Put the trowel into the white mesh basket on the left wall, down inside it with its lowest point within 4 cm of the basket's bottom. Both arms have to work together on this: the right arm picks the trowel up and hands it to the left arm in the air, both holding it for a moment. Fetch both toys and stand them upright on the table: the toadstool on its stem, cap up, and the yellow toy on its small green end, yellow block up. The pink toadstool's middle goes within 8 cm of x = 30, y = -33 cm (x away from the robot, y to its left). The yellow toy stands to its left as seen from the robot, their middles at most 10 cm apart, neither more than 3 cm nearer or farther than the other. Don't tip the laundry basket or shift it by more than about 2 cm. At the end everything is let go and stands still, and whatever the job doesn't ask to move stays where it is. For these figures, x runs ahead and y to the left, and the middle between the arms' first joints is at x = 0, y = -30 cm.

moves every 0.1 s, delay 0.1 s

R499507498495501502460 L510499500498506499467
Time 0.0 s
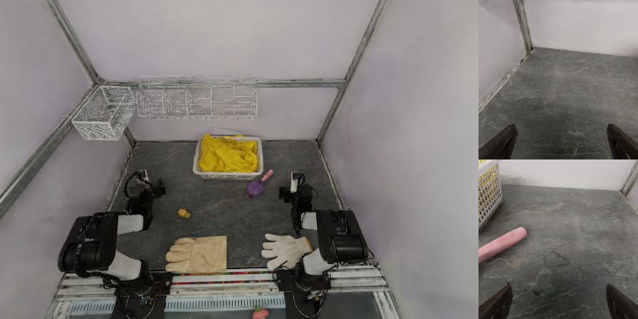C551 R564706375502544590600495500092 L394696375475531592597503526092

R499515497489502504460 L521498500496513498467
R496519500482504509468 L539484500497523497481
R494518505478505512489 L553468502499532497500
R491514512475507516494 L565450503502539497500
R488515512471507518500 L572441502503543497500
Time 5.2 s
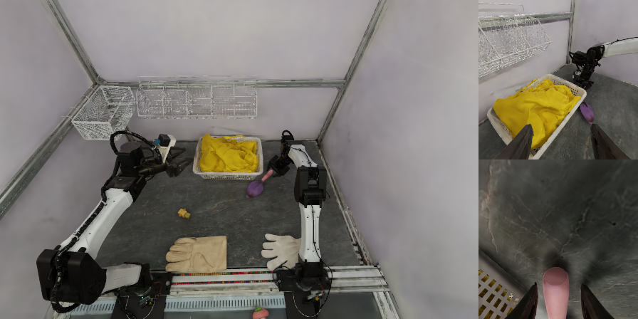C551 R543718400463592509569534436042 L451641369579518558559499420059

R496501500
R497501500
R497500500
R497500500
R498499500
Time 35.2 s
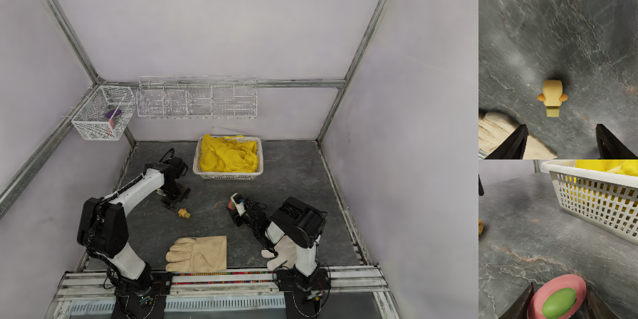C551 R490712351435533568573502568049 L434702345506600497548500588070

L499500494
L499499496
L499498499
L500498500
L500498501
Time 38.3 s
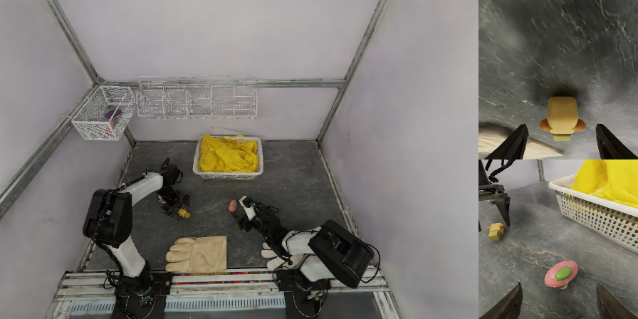C551 R500698341434531568572502569072 L435716342525596485551500586070

R515492492497500497500 L500515498496501496500
R510497493498500497500 L499512498497501497500
R507498496498500498500 L499511497497501498500
R503501497 L499510497497501499500
R502501498 L499509497497501499500
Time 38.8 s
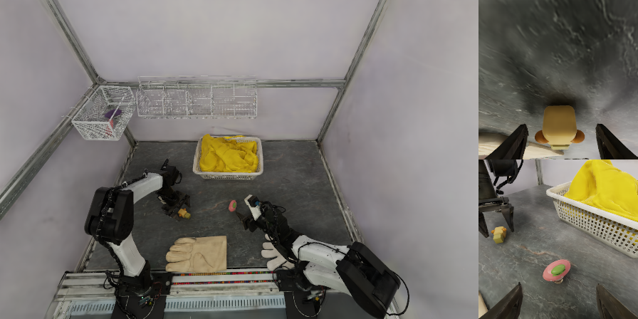C551 R504694340435533568573503568072 L435717343528595485551499586070

L499509497497500499500
R501497500 L499509497496500499500
R500496500 L499508497497500500500
R500496500 L500505498
R500496500
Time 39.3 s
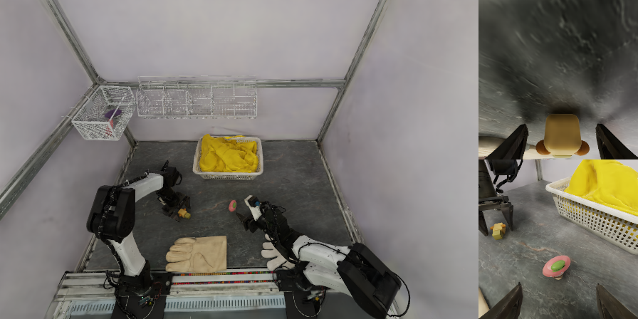C551 R504695339435534568573503568072 L435719342528594482551501586070

R500496500
R500498500
hold
hold
hold
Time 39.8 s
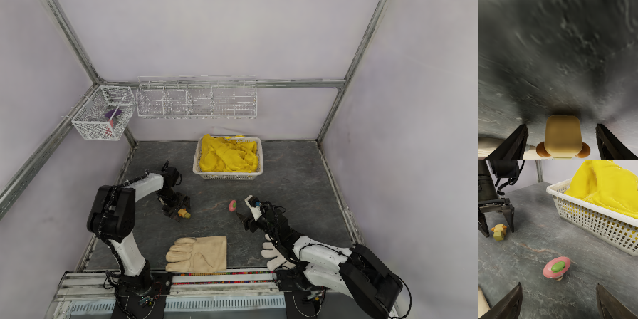C551 R504694339435533568573502569072 L435719342528594482551501586070

L500500500500500500460
L500500500500500500460
L500500500500500500460
L500500500500500500460
L500500500500500500460
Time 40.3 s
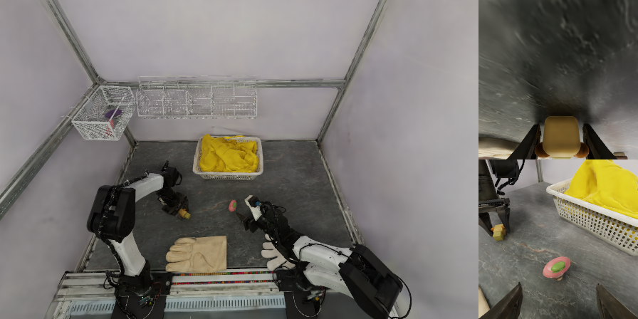C551 R504694339435533568573502569072 L435719342528594482551501586043

L500500500500500500460
L496492496499500504490
L492484493499499508490
L495468501507502511490
L499451514517504513490
L511449524528513510490
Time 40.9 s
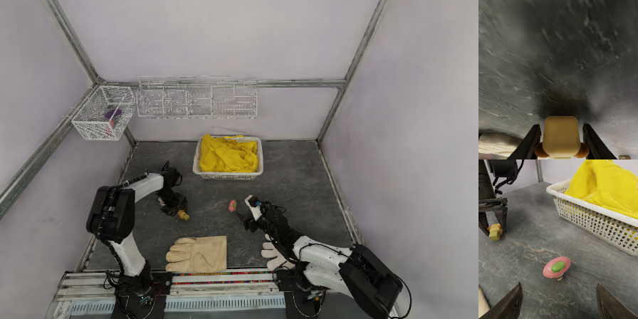C551 R504694339435533568573502569072 L435713342521597487555499583043

L517456527534520507490
L519470523535525506490
L521479523535528506490
L523481524537529506490
L526478527539530505490
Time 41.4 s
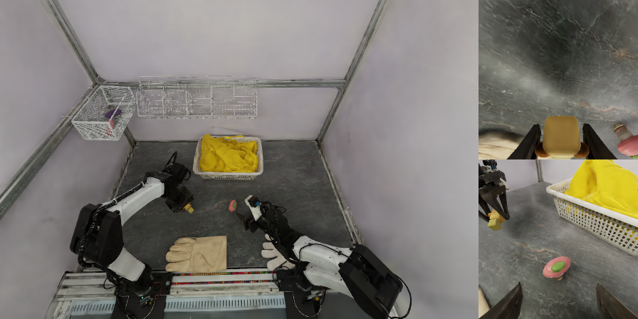C551 R504694339435533568573502569072 L443705345517598513577479560043

L527475529542530504490
L529473530543530504490
L531472529545530503490
L533470529546530503490
L534468528547530502490
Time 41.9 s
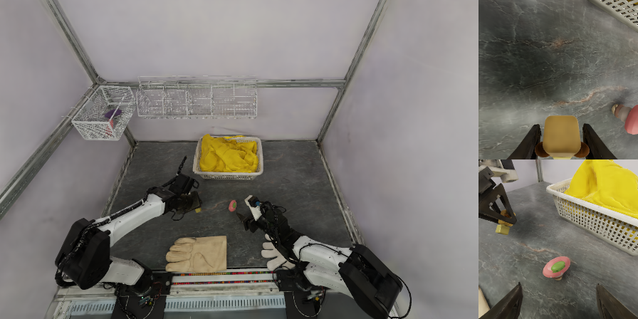C551 R504694339435533568573502569072 L453704348524587542594468513043

L536464528548529502490
L536464525549529501490
L536463522549528500490
L534463519548526499490
L534460518547525498490
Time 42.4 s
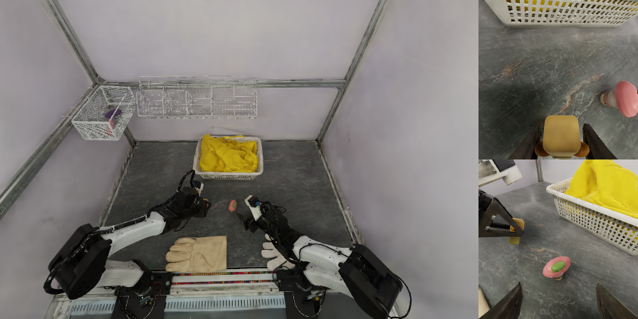C551 R504694339435533568573502569072 L463706349541568561591478465043

L532464516544522497490
L529472512540520497490
L522487509530515497490
L517495508523510496490
L513495509517506495490
